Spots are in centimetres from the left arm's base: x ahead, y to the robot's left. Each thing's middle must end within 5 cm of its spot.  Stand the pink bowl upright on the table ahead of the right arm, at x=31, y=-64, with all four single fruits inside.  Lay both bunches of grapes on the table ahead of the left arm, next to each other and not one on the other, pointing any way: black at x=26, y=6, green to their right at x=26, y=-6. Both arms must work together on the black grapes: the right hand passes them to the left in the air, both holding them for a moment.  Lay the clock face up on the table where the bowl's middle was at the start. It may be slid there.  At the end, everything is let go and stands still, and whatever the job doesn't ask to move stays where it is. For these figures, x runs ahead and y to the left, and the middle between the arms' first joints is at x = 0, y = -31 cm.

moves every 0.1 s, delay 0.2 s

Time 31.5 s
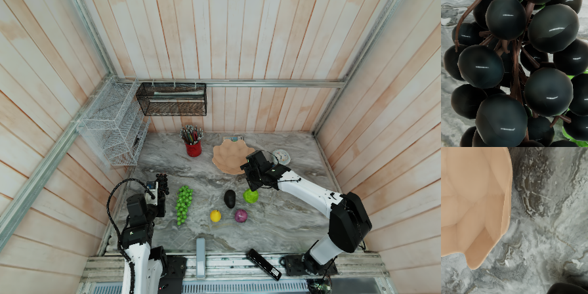C551 R531696362472582550541557428081 L430697333497564577600501502045

R505504506507509502500 L489538495494502499490
R506503505507509502500 L496542493494503499490
R506503505507508501500 L499540493495503500490
R507505503506508501500 L497543492495501499490
R507504502505506500500 L499538491494501499490
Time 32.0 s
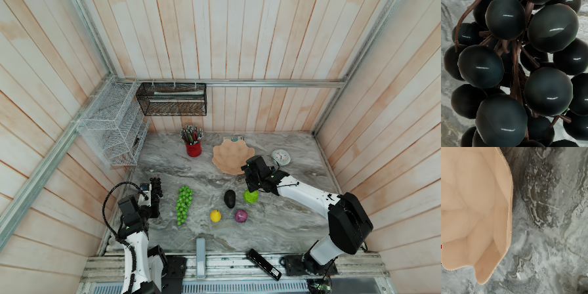C551 R531699364473577557531563429081 L424706334497566575600500504045

R507503502504506500500 L500533491495501499490
R507503502504505499500 L501529491496501500490
R507503501504505499500 L502532489495501499490
R507504500503505498500 L503533487494501498490
R507505499503505498500 L503531487493501498490
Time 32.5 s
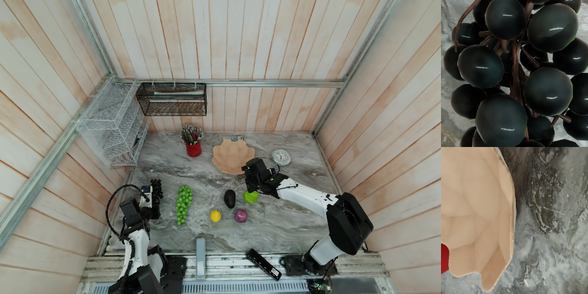C551 R531700365473575561527567430081 L423713335497566575600501504045

R507504499503505498500 L503530487494501498490
R508506499502505498500 L503531486494501498490
R508506499502504498500 L504531485493501498490
R508505499502504498500 L504528485493501498490
R508505499502503497500 L505523485493501498490
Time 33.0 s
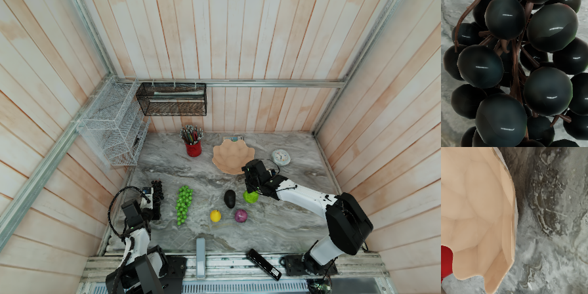C551 R531700366474573563524568431081 L422717335497566575600500504045

R508504499501503497500 L505522485493501498490
R507504499501503497500 L506523483492501498490
R507504498501503497500 L506524483492500498540
R507504498501502497500 L506524483492500498540
R505502498 L505521485493500498540
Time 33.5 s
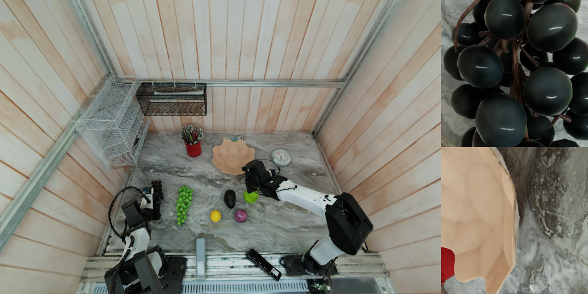C551 R532701366475573564523569431081 L422717335497566575600501504050

R502499500 L502515489494500498512
R500497501 L500508493496500499506
L501505496
L503503497
L502502498
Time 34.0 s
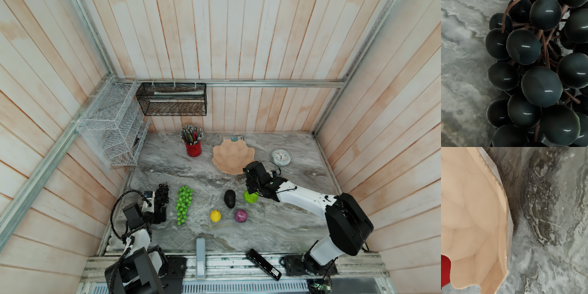C551 R533701365478573565524569431081 L423722332498569572600500503091

L502502498
hold
hold
hold
hold
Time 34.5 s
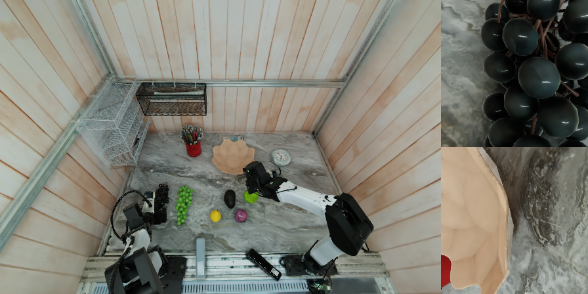C551 R533701365478573565524569431081 L423723331498571571600499503091

R497503506500500501466 L499488499
R495507512500500501466 L498476497
R493512518500500501482 L496463496501499500500
R491518523 L493455498
R491523523 L493458496499497499500
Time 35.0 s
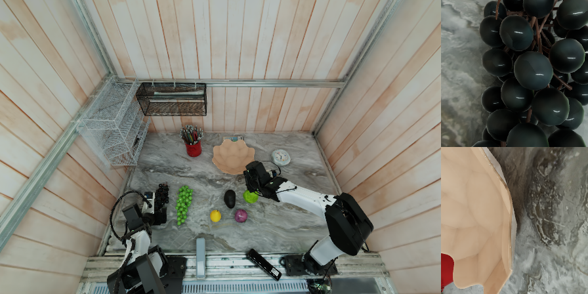C551 R532701367477572566523570432047 L423718331497570572600500504091

R492523524 L494463494497496497500
R495517518 L497477494497496497500
R495515517 L495477496497495498500
R495515516 L493478498498493498500
R495516517 L489473501499492499500
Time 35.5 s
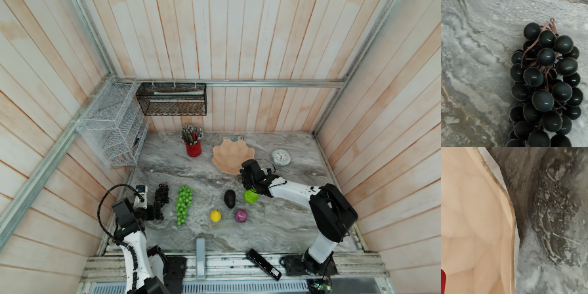C551 R529708373477572566524569432047 L421705330495570572600500507091

R497516513 L489477502500492500500
R498514511 L490481501500492500500
R498513510 L490484501500492500500
R498513511 L490482502500493500500
R499514510 L490480503501494501500
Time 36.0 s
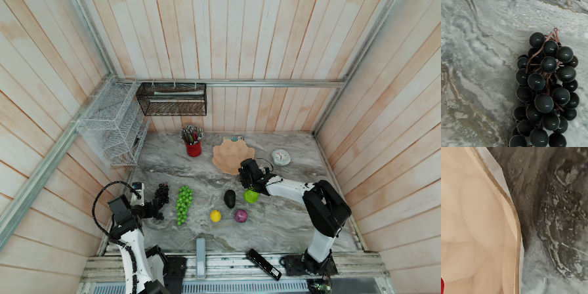C551 R528710376477571566524570433047 L419699330493571570599498512091

R499513509 L490481503501494501500
R499513509 L490483503501494501500
R499513509 L490484503501494501500
R499513509 L491485503501494501500
R500512507 L492487503501495501500
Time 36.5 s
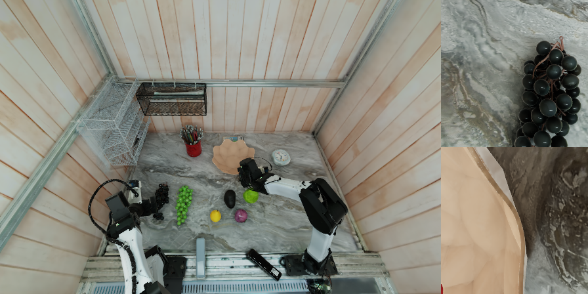C551 R527712378477571566524570433047 L417695331490571570599498516091

R500511506 L493489502501496501500
R501509505 L494490502501496502500
R501509505 L494490503501497502500
R501510505498499500460 L494489503502497502500
R501510505498499500460 L495490503502498502500
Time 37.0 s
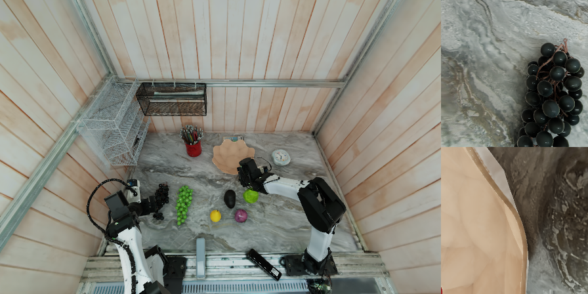C551 R527712378477571566524570433047 L416694330488572569598498519091

R501509504498499500474 L497495502
R500505502 L499497501
R500505499 L499498501
R501506497 L499498501
R501506496
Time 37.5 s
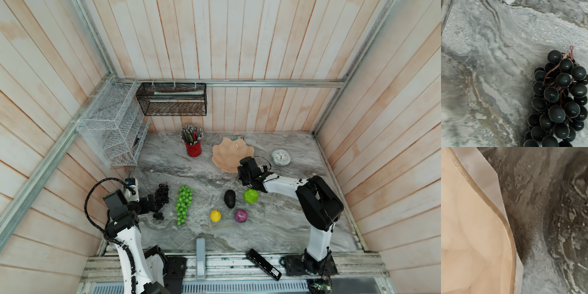C551 R527713381476571566523571433003 L415692331486571569598499521091

R501505496
R501505496
R501505496
R501505496
R501505496
R501505497
R501505497
R501505496
R501505497
R501505497
R502505497
R502505497
R502504497
R502504497
R502504497
R502504497
R502504498
R501503498
R501503498
R501503498
R501503498
R501503498
R501503498
R501503498
R501503498
R503490497
R506478495
R515471489
R525465483
R534466479
R538469481504501502498
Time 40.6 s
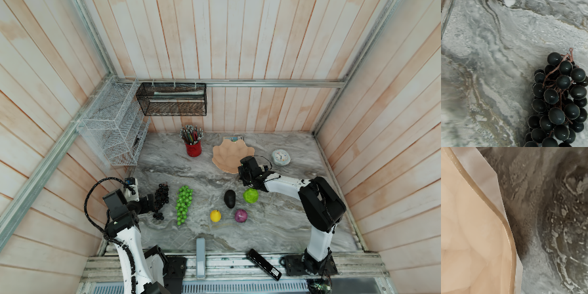C551 R529712377476575562526566430003 L415691331486570570598499520091

R537472484506502503498
R535473486508501503498
R535474487509501503498
R535475488510501503498
R535475489510501503498
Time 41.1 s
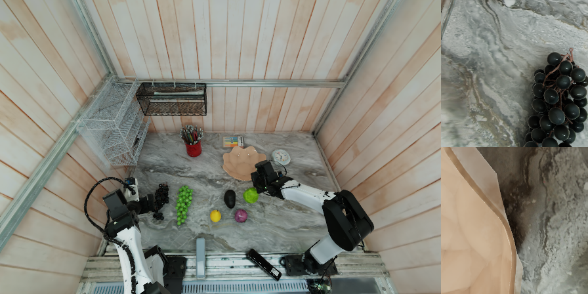C551 R545710365477578558526562426003 L415691331486570570598499520091

R534475490510501503498
R534476490510501503498
R533476490511500503498
R534476489511500502498
R533476489511500502498
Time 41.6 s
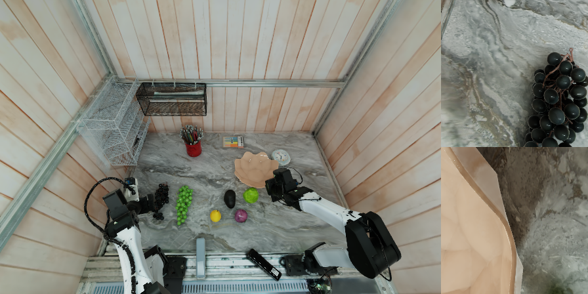C551 R561709355477579558524562425003 L415691331486570570598499520091

R533476490512499502498
R533477491512499501498
R533477491512498501498
R533477491512498500498
R533477491513497499498
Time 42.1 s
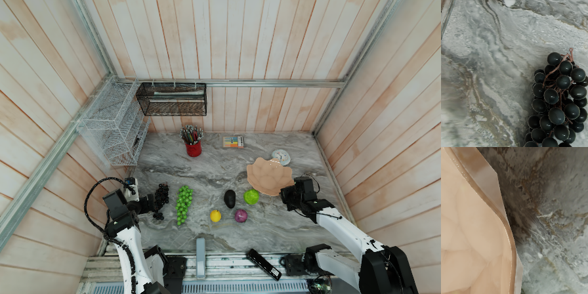C551 R576709345477579557521561424003 L415691331486570570598499520091

R533477491513497499498
R533478491514496498498
R534478492514495497498
R533480492514494496498
R533482493515493495498
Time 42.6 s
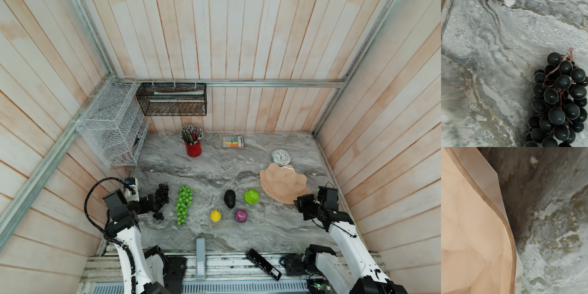C551 R591709335476579557516561422003 L415691331486570570598499520091

R522481500515492493498
R520486502515492492499
R519489505515491491498
R523492505515494491498
R521491509514495490498
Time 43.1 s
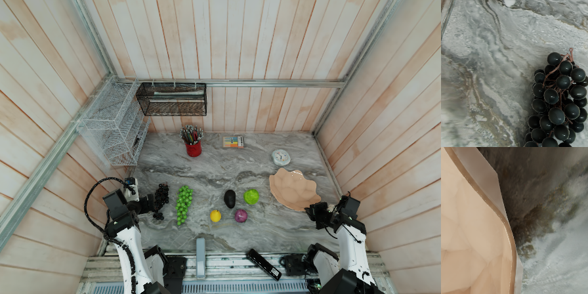C551 R600710327473577558514563424003 L415691331486570570598499520091

R516495510512495489499
R515497511511496489499
R515500511510498490499
R515501510509499490499
R516502509507500490498
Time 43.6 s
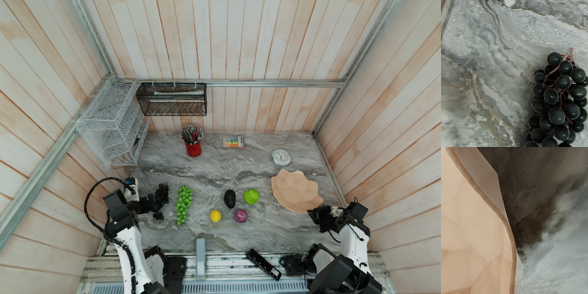C551 R602712327470573561517567428003 L415691331486570570598499520091

R516503508506500490498
R516505507505501490498
R517506506504502490499
R517503505504502489499
R516502505503502490499
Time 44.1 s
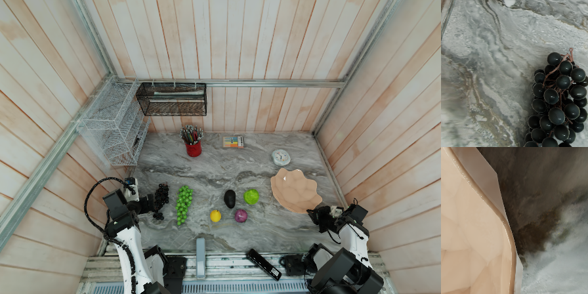C551 R602713328468570564518571432003 L415691331486570570598499520091

R516501504502503490499
R515501504501503490498
R515501503501503490535
R515501503501503490535
R514498505503503491523
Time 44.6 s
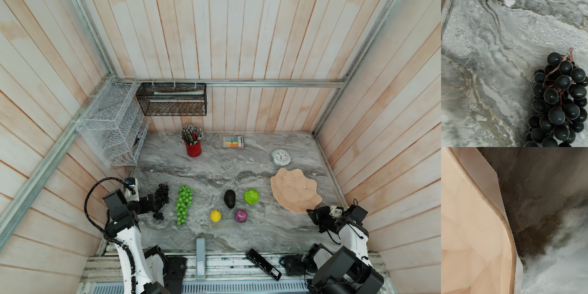C551 R603715327469571563519570431013 L415691331486570570598499520091

R513491510506501492500
R511489511507500494500
R508491510506500496500
R505492508505500498500
R503493506504499499500
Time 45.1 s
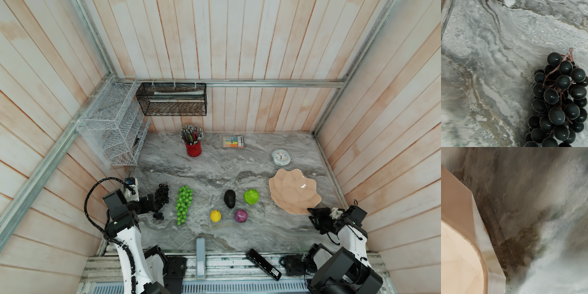C551 R605716327475573563522568430036 L415691331486570570598499520091

R501495504
R500495503
R499496503
R499497502
R499498501
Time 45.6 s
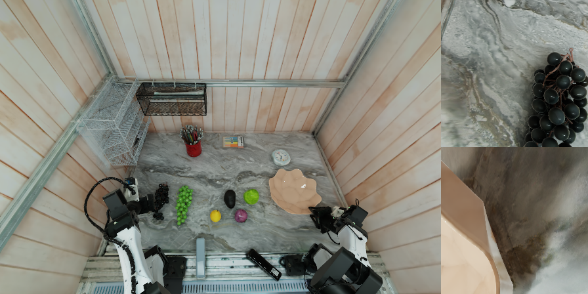C551 R606715328476572565522570432036 L415691331486570570598499520091

hold
hold
hold
hold
hold
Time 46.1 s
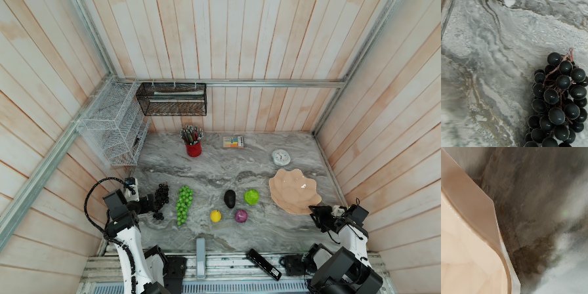C551 R606714329475571566523570433036 L415691331486570570598499520091

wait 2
R502491492
R504481485
R506470481500499499500
R502466478500496499500
R495474492500490496500
R490481506500485492500
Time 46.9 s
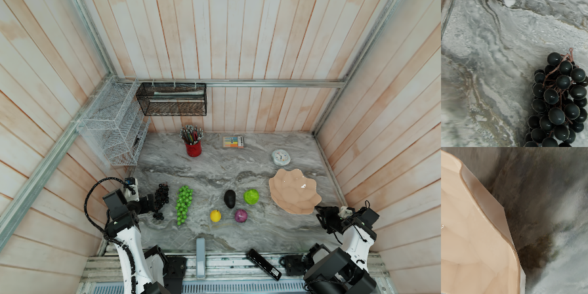C551 R612705325480571568523571433036 L415691331486570570598499520091

R486492522501481488500
R492499532502482485500
R500503538503485482500
R507503543504487480500
R511500546506488478500
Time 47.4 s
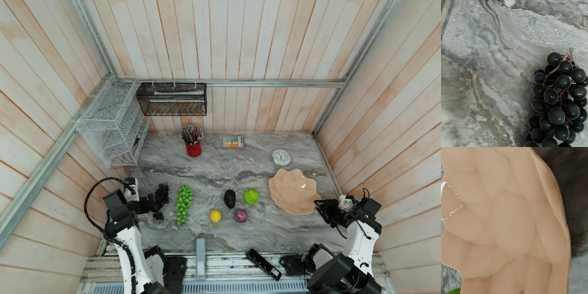C551 R606701332472571564547568444036 L415691331486570570598499520091

R512497548508488477500
R512496549509488477500
R510497549510487476500
R510497550510486476464
R509496550510486476464
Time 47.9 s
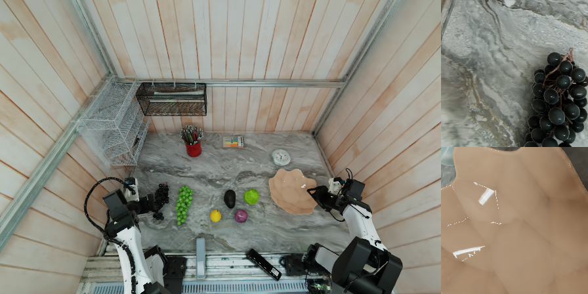C551 R606703348474574562570559459036 L415691331486570570598499520091

R509495550510485476485
R507495550511485476500
R507495549510485476500
R506496549510484476500
R505496549510484477500
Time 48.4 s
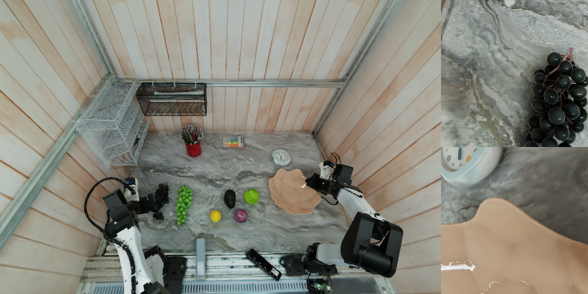C551 R607704366477574563588543482000 L415691331486570570598499520091

R504496549510484477500
R504496535508489482500
R503496532507490483500
R503496529507491485500
R502497531506491485500
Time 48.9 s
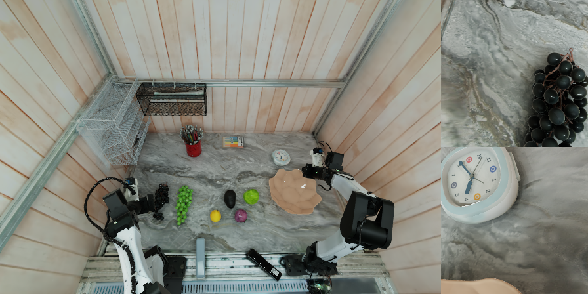C551 R607704380480573565597524503000 L415691331486570570598499520091

R502498523505494488500
R502497520505495490500
R502497518505496491500
R501497519505496491500
R500498518504496492500
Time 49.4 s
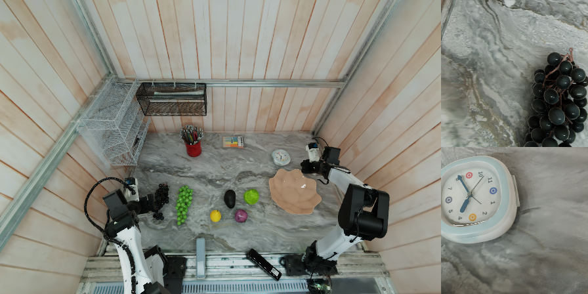C551 R607704388481573566598513514000 L415691331486570570598499520091

R500497517504497492500
R500497516504497493500
R500498515503497493500
R500498514503498493500
R500498511503499495500
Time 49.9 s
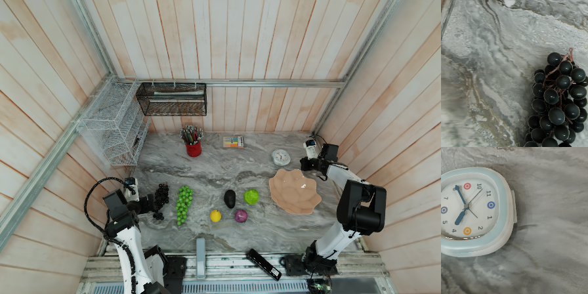C551 R607704392481572567598507520000 L415691331486570570598499520091

R500499508502500496500
R500499506502501497500
R500499506502501497500
R500499506502501497500
R500499506502502497500
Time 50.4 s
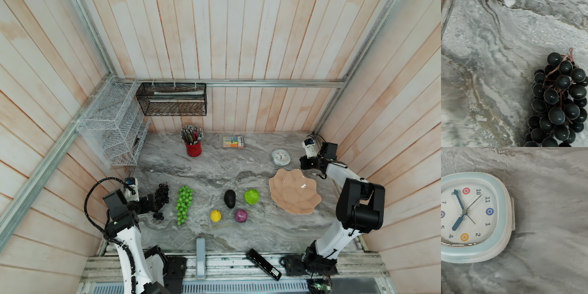C551 R607704394482572567597504522000 L415691331486570570598499520091

R500499505502501498500
R501499504
R502499502
hold
hold
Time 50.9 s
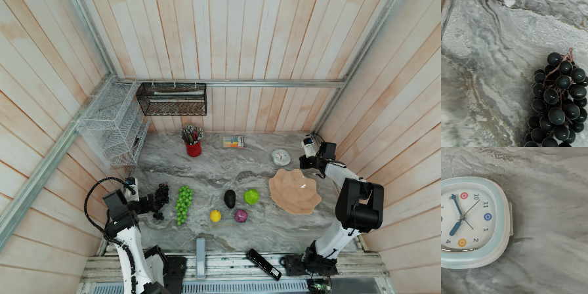C551 R607703395484571568598501522000 L415691331486570570598499520091

hold
hold
R500509509
R499517519
R499525529
R498526533
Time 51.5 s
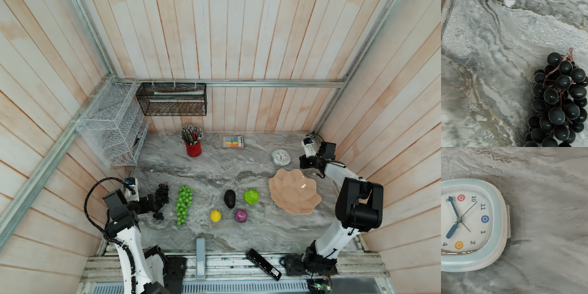C551 R607706397484572568598501522000 L415691331486570570598499520091

R498523535
R499521536
R498520535
R497520533
R489514523
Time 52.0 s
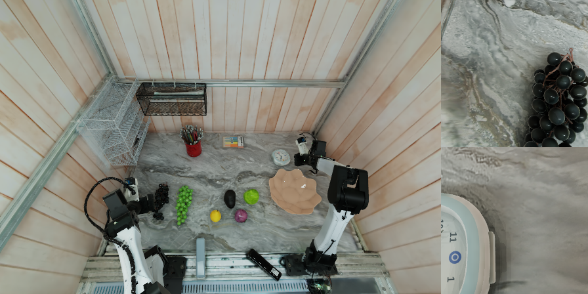C551 R607718410484572567598502522000 L415691331486570570598499520091

R483507514
R474500505
R470497503
R464498499
R460499495
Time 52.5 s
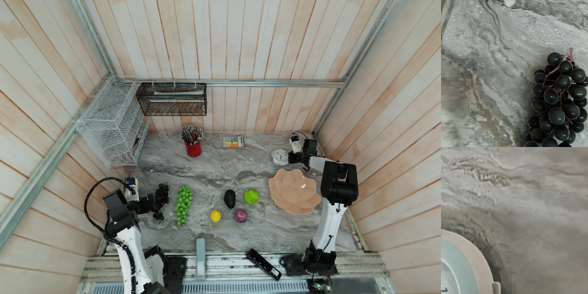C551 R600723417484572568597501523000 L415691331486570570598499520091

R457499493
R457496493
R458491495500503501500
R459490495501503501500
R460488495501503501500
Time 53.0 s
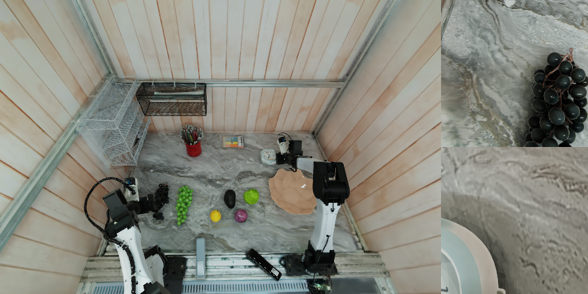C551 R582725415483573566597501524000 L415691331486570570598499520091

R460488495502503501500
R460487496502503501500
R459488496502503501500
R459488497502503501500
R460487499502503501500
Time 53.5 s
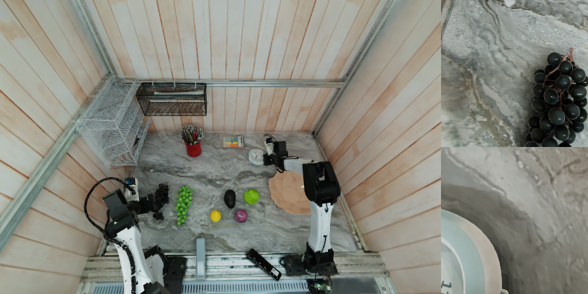C551 R564726413482573566597501525000 L415691331486570570598499520091

R460488500502504501500
R461493499500504500500
R475500497499504500500
R479505495497503499500
R483507495497504499500
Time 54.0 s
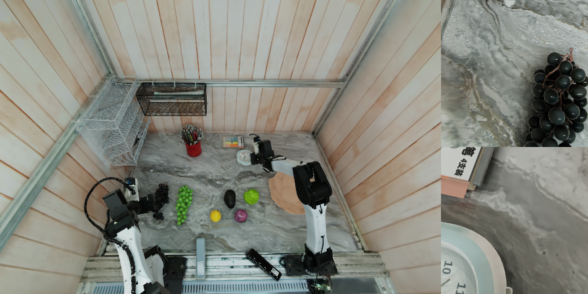C551 R545721413481570569597502525000 L415691331486570570598499520091

R481505497498503499500
R484503496
R485503495
R489503496498502499500
R490503498498502499500
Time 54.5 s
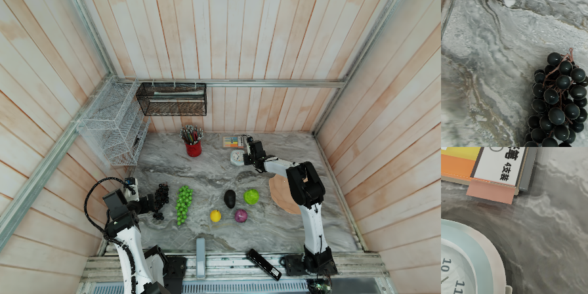C551 R538722411482571568597501524000 L415691331486570570598499520091

R490503497
R490503497
R491503496
R491504496
R492504496
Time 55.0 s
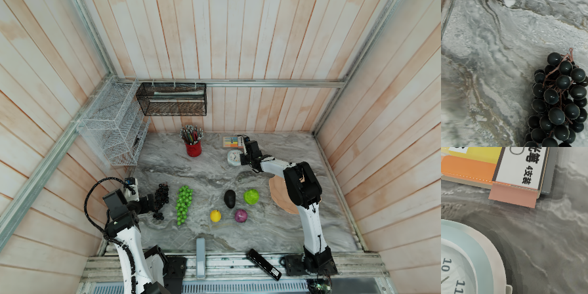C551 R534721412483571568597501523000 L415691331486570570598499520091

R495504497
R498503497
R500503498
R500503498
R500502498
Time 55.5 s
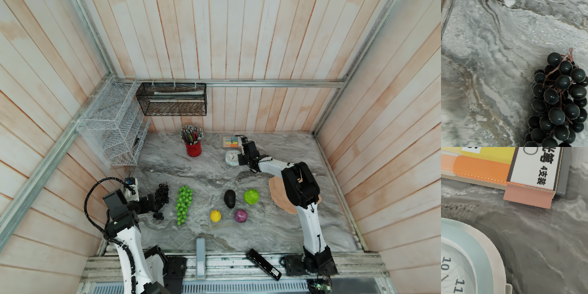C551 R532722411483571568597502523000 L415691331486570570598499520091

R500502498
R500502498
R500502498
R500502499
hold
hold
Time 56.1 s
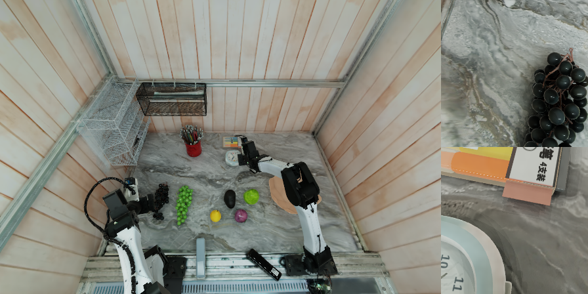C551 R532722411484572567598501522000 L415691331486570570598499520091

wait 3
R505488495
R510477490499500500500
R513470479495500499500
R515460470493500499500
R513457463490501499500
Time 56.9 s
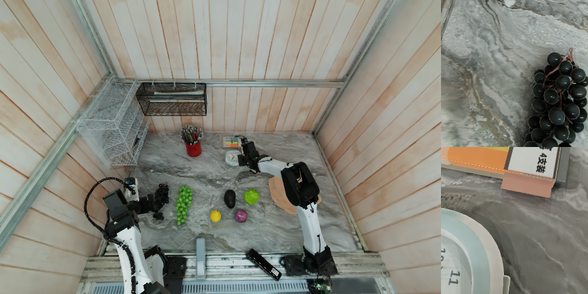C551 R534723408486575565598500522000 L415691331486570570598499520091

R511462457488501499500
R508475450484500498540
R507483445482500497540
R506486443480500497540
R507484443481500498540
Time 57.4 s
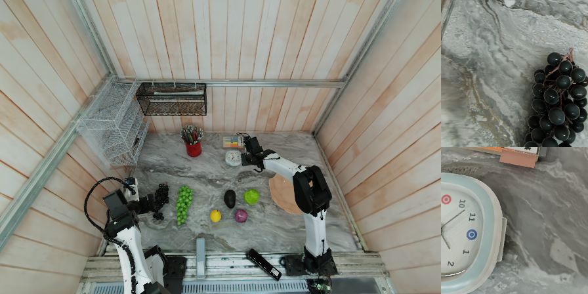C551 R536710396489583555598500521039 L415691331486570570598499520091

R507481444481501498540
R507477446482501499527
R506476446482501498511
R506476445482501498500
R507477443481501498500
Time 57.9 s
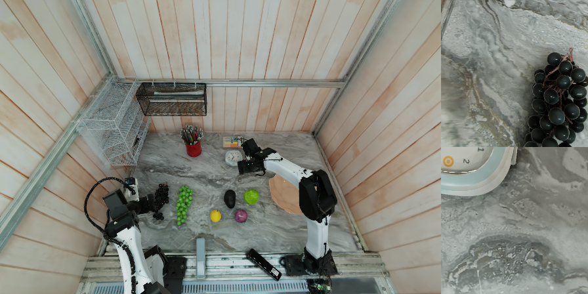C551 R537707378493593535598499520092 L415691331486570570598499520091

R508478442481501498500
R508482456485501499500
R508483459486501499500
R508483461487501499500
R507483461488501499500
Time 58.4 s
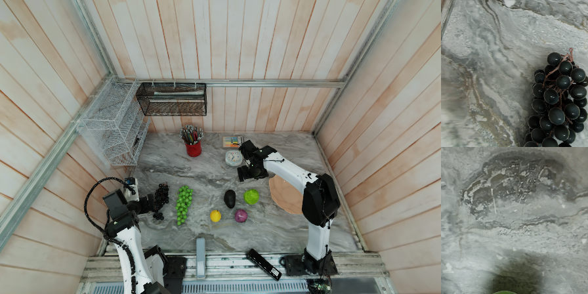C551 R538703363497598518598499520093 L415691331486570570598499520091

R506483468491501500500
R506483472492501500500
R506484475492501500500
R506485475493500500500
R506486476493500500500
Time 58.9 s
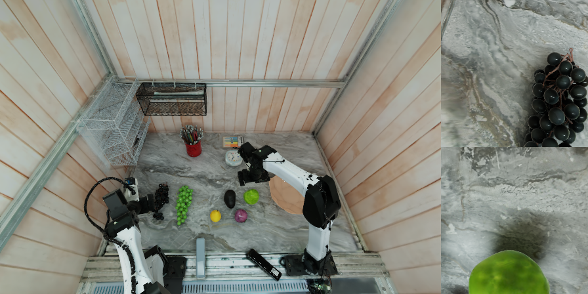C551 R538701356499600508598499519093 L415691331486570570598499520091

R506486476493500500500
R506486477493500501500
R506486478494500501500
R506486479494500501500
R505486482496500501500
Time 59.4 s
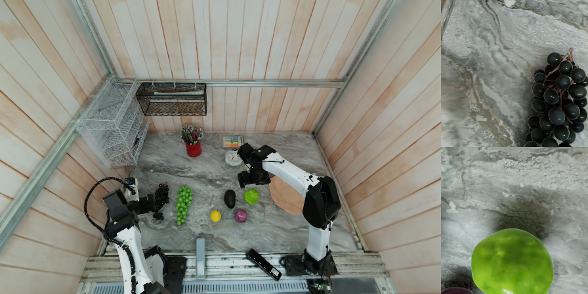C551 R538700351500600503598500519093 L415691331486570570598499520091

R505487485496500501500
R505488487497500501500
R505488488
R506489488
R506489488
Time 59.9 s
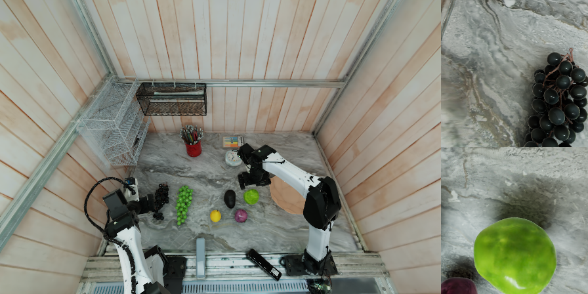C551 R538700350500600501598500519093 L415691331486570570598499520091

R505490490
R504495492
R503501495
R502504498
R501504499
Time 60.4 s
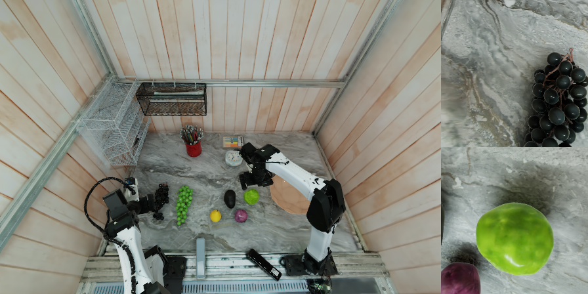C551 R539696347499600500598502519093 L415691331486570570598499520091

R501504500
R501504500
R501503500
R501503500
R500502501
hold
